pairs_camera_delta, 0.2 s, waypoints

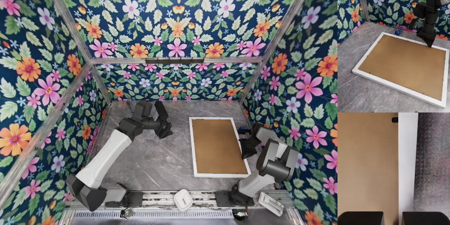R 472 290 871, -8 63 78, 100 8 4, 0. L 0 86 712, 82 6 57, 36 71 -60, 58. Camera 903, -1 -63 -78

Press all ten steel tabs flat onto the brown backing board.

R: position x=+2 y=-6 z=-2 rotation rx=+0.6 ry=+0.7 rz=-1.0 | L: position x=+0 y=+0 z=+0 rotation rx=-0.1 ry=-0.1 rz=+0.0 grip=-1
